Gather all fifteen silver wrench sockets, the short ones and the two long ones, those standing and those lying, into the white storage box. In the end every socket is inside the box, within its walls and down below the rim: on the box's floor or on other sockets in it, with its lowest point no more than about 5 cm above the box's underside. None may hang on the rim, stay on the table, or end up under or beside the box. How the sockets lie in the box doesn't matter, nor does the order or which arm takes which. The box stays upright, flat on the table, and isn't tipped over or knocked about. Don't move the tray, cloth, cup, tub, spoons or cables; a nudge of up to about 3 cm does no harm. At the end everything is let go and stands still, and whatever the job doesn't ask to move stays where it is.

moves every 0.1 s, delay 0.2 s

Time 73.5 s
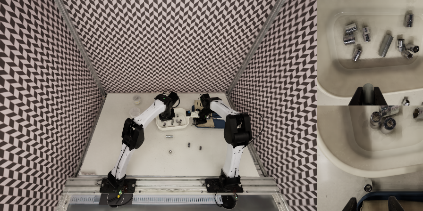C551 R563713378467594502502499600037 L512699375511598514599488511012

L499498501
L499498501
hold
hold
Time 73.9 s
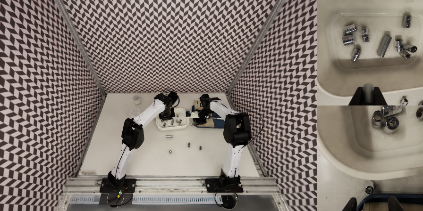C551 R563714377467594500502500600037 L512698375512598514599487511012

R500498501
R500498501
R500498502
hold
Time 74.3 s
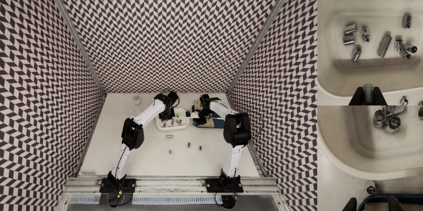C551 R563714377467594500502501600037 L512698375512598514599487511012

hold
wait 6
R497510501502501500500 L501512500499500501490
R493518502503501500500 L501524500498500502490
R493523499501501500500 L501541500497500503490
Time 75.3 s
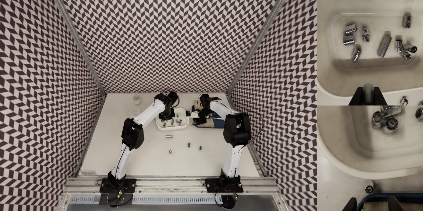C551 R563714378467594500502500600037 L512698375512598514599487511012

R493521496500500500500 L501555499495500504490
R493514498 L501553500495500504490
R494509498 L503548501496500503490
R496507498500499499488 L502536501497500502514
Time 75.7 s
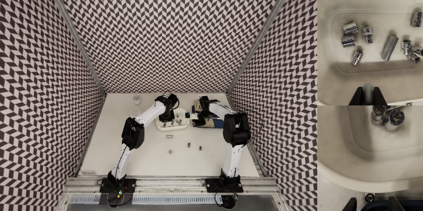C551 R562719377466594501504500600037 L512706375510599512599489511012

R497507497500499499488 L501526499498500502514
R497506497499499499485 L500505497498500502512
R497505498500500499491 L500490495497500502500
R499503499500500499477 L500469481497503503500
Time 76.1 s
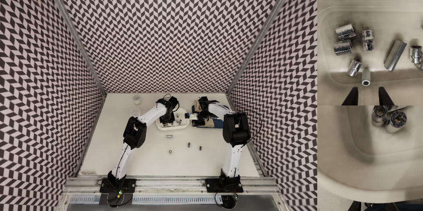C551 R562720377466594501503500600025 L513712376510599512599489511025

R501502500500500499481 L501453469496507504500
R505489501501500499489 L500461444494513507500
R508476501501500499489 L501464425495519508500
R506454504501505497489 L501481413495522508508
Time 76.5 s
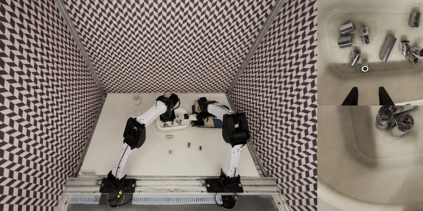C551 R561721376466594500503501600011 L514703373509599511599489509025

R503433507501510496490 L499500413496523508508
R487426515503519493490 L499523422496523508514
R473428517503526491490 L501537431497522507510
R455447519503530491490 L504542447498520504506
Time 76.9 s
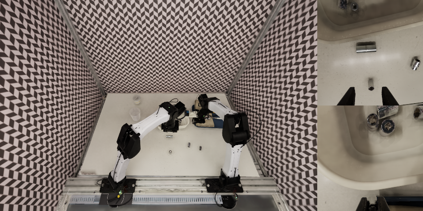C551 R561712380469595502508500600011 L515696346505600503599496488035

R449465521502534491490 L505542460500518502500
R456490521500534492490 L505533478501514500500
R465506520498533492490 L505526489502511499500
R479508515499528493490 L505514497502507498500
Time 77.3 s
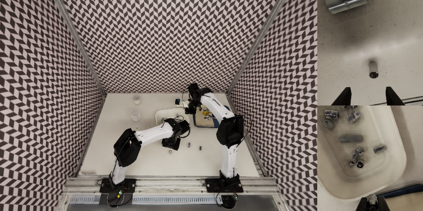C551 R544694388478596517531491595011 L515710327498600497595501468042

R487501513501523495490 L503508498502505499500
R497494508502515497490 L501505497501504500500
R502490505503510498490 L498505496500503501500
R504491502502505499490 L497505495500503502500
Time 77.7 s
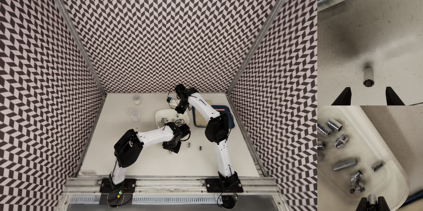C551 R534699392488598518551490585011 L517713326500600499593499464042

R503492502502503499490 L496505495500503502500
R502492502 L497504495
R501492502 L498502497
R500492502
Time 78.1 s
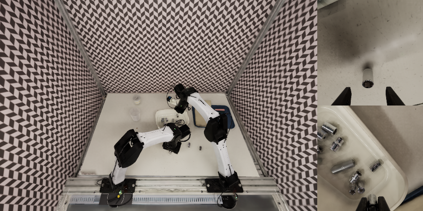C551 R534699392490598519556490582011 L516714325500600499592499462042

R500493502
R500495501 L499499501
R500496500
R499496500
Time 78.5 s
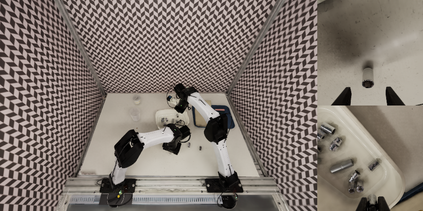C551 R535698393491598520557489582011 L516715325499600499592500461042

R499496500
R499496500
R499496500
R500497500
R500497500
R500497500
R500497500
R500497500
R500497500
R500498500
R500498500
R500498500
R500498500
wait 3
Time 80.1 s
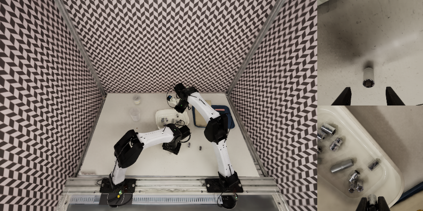C551 R535697393491597521557488582011 L516715325499600499592500461042

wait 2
R500514500 L503511502500500499500
R500526500 L506521504501500498500
R500541500 L504525502500500499500
R498548504 L501525501499500501500
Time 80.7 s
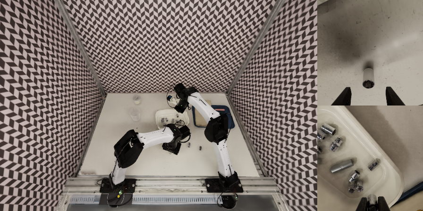C551 R535698392491597520557488582011 L516715325500600499592500461042

R497541507 L500520501
R496531509504500502490 L500517500
R495517510504500503514 L499515500498500502488
R496510508503500502514 L499515500498500502488
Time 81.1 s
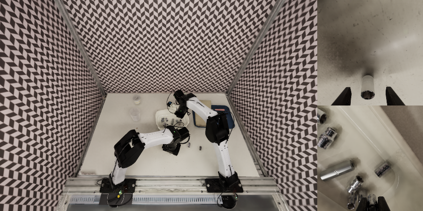C551 R536712391492598517556490582011 L516719325501600500592499461042

R500491503502500501512 L499514500498500503484
R504477498 L499513500498500503490
R519461482498507501500 L499511500498500502473
R532447469496513502500 L501506501499500501478
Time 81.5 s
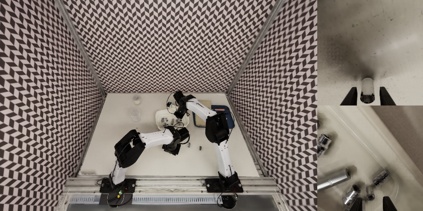C551 R535713392491597520557488582024 L516720325500600500592500461025

R546453451493525503500 L502489504500500500485
R555469440489534503500 L502477507500500500485
R556494430485540503500 L502461524502500498485
R551508428483543503500 L501450539504500497490
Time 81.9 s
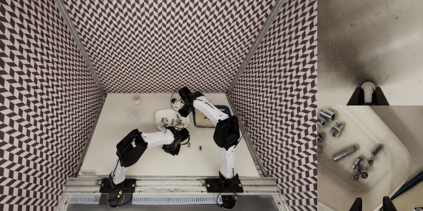C551 R543696383491597523567489574024 L516721325499600499592501460016

R544519426484544502510 L497452555506499495490
R538522427486545502510 L495459561508500495490
R529531427488546501511 L493473563509501496490
R523537430489546501506 L495479565509502496490
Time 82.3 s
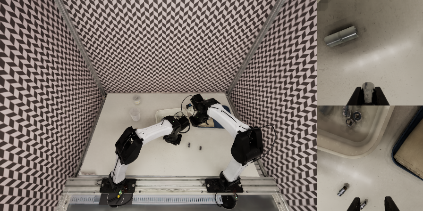C551 R559695359496599512590498543031 L519707339507600505593496462016

R515544445491543500500 L498483568510503495490
R508547458493540499500 L501482571512503494490
R501541478496531499500 L502485564511503494490
R498535490497524499500 L504486558511503493490
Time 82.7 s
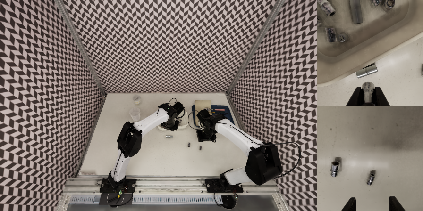C551 R567705336500600502600500503039 L517702361512598514593494463016

R497521500499516500500 L504489544509503494490
R498514502499510500500 L505490533507503495490
R500511499497506500500 L506491520505502496490
R501511496496503499500 L506491511504502497490
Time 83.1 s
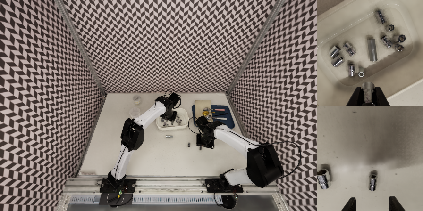C551 R567713333499600503598501481039 L516700378516596522592493462016

R502512494495502499500 L505492505503501497490
R502512494495501498500 L505492505502501497490
R502510494495501499500 L505492505502501497490
R501505497497501499500 L505492504502501497490
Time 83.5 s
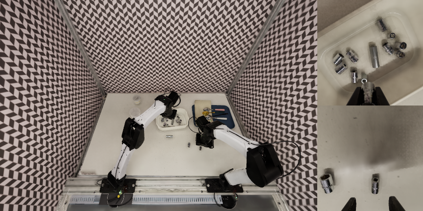C551 R567714334499600503598501478039 L517700381517596524592494461016

R501501498 L503494504502500498490
R501500499 L502496503
L502496502
L502497502
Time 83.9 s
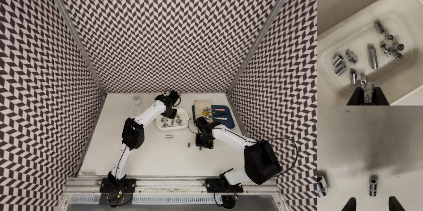C551 R567716333500600500597500477039 L517699381518595524592493460016

L501498501
hold
hold
hold
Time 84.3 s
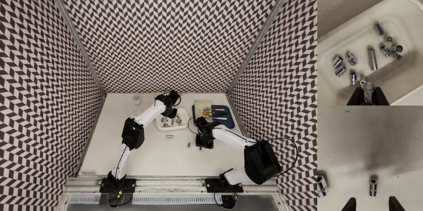C551 R567716333500600500597500477039 L518698382519595525591493460016

hold
R499510502501499501500 L500512500
R498520505503499501500 L500525500
R498523503502499501500 L499541499
R498518504 L499547498
R497511506502500501500 L501535502
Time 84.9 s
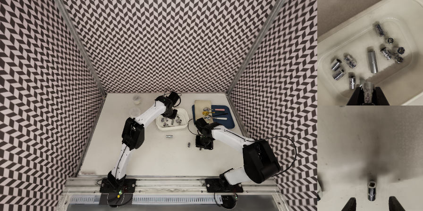C551 R567719332501600499597499477039 L518703382518595525591493460016

R498508505 L503525504503500497490
R498506504 L504512506503500497514
R499504503 L502508503502500498513
R499504502501499501491 L498490501501500499512
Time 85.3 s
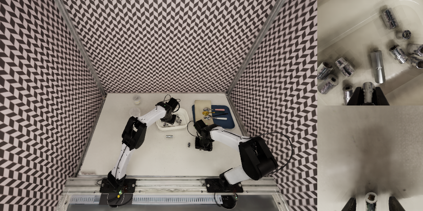C551 R567723331501600498597498477039 L518715381518595524591493460016

R499504501501499500491 L493478497
R499504501501499500486 L478460489499499501500
R501504501501500499490 L465442484499498501500
R502504501501500499473 L448437476500496502500
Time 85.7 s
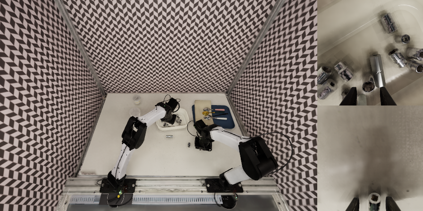C551 R567723332500600499597500477029 L518714382519595525591492460028

R502504500500500499477 L436443469499495503500
R499490503500499499488 L427464461496495505510
R496476507500500499488 L426481461495495507510
R483460526502496500488 L425492460495495507533
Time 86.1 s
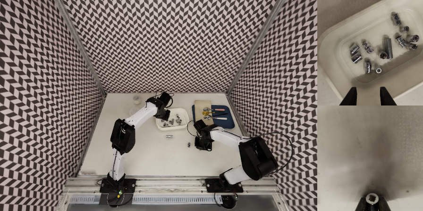C551 R567723332500600499597500477013 L504696378519594528593492465030

R471446544504493501490 L426494460496496506528
R462449557506488502490 L426495461497496506539
R460457557506484502490 L427496462498496505525
R460467555506480501490 L436500465498497505514
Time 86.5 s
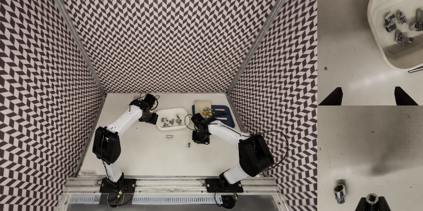C551 R560713342498600503598503481013 L480693367512596525596495474070

R458471557507479501490 L444503467498498505500
R456474561509478502490 L460504474498500504500
R455475563510478502490 L471505478498501503500
R459479557510479501490 L484503484498502503500
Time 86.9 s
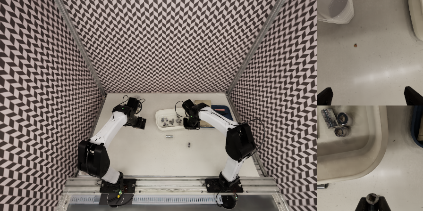C551 R546704363494599510600506498013 L459692359507596525598498481089

R462482550509481500490 L493503487498503502500
R472485535506485500490 L497502490498503501500
R480487524505488499490 L497502490498502501500
R491489511503492499490 L497502490
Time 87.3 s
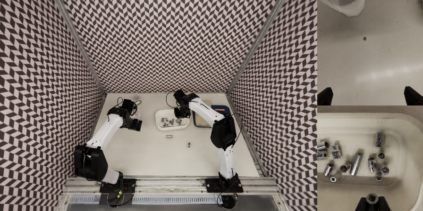C551 R533700382490598518598507517013 L454692356505597525598500481089

R496490504502495499490 L498502490
R497490501502496499490 L498501491
R497490502502497500490 L498500494
R496490503502498500490 L499500497
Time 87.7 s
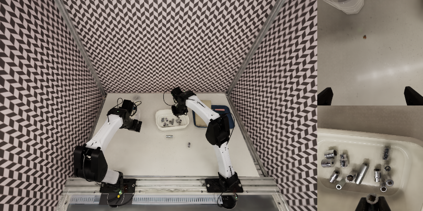C551 R530700386489598518597506523013 L454692355505597524598500479089

R496491503503498501490
R497492502
R498495501
R499495501
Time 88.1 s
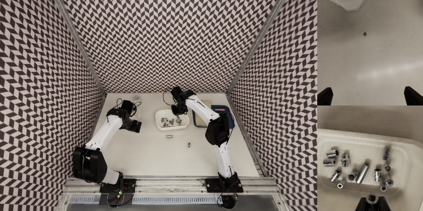C551 R529699386489598518597506525013 L453692354505597523598500479089

R500495501
R499495501
R500496501
R500496501
R500496500
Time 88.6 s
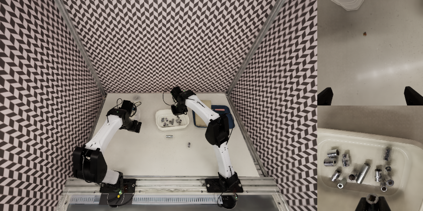C551 R529699386489598519597506526013 L453692354505597523598500479089

R500496499
R501496499
R500496500
R500496500
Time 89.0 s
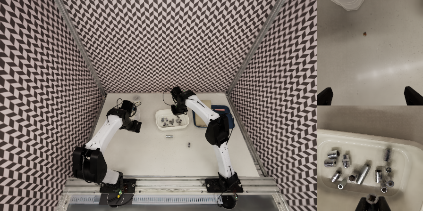C551 R529699386489598519597506526013 L453692354505597523598500479089

hold
hold
hold
R500513500
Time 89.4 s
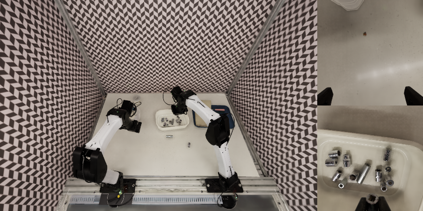C551 R529698386489597520596506526013 L453692354505597523598500479089

R500526500
R500542500
R498550503
R497543506
R495532509503500501490
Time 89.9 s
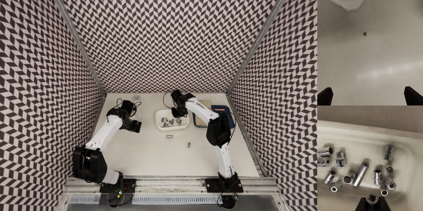C551 R530707384490598517597505525013 L453692354505597523598500479089

R495519510503500502516
R496514508502500501516
R499500501500500500514
R501486496
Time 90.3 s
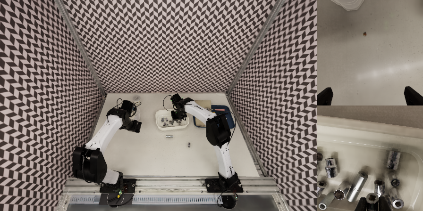C551 R529713386488597520596506526020 L453692354505597523598500479089

R508466481496504499500
R513447467495507499500
R521449447493513499500
R527460433490518498500
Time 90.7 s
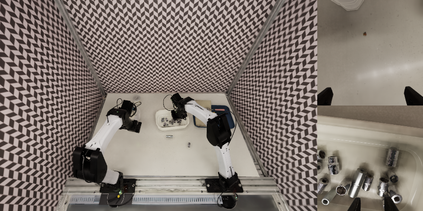C551 R530709384489598519597506525027 L453692354505597523598500479089

R533491421486522497506
R535514419483524495506
R533533423483525495511
R529539430486526495508
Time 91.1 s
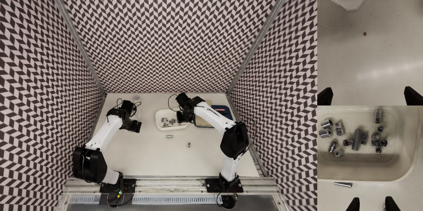C551 R538694364490598516599508510031 L453692354505597523598500479089

R522544447489524496505
R515546462492522497500
R507540482495518498500
R502533492497514498500
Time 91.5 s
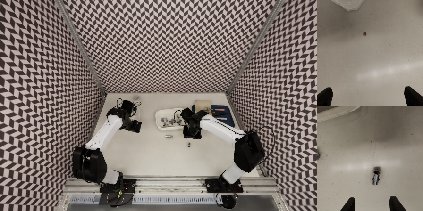C551 R548706341499600502599502488041 L453692354505597523598500479089

R498520500499509500500
R498514500498506499500
R501512498497504498500
R502511496496503498500
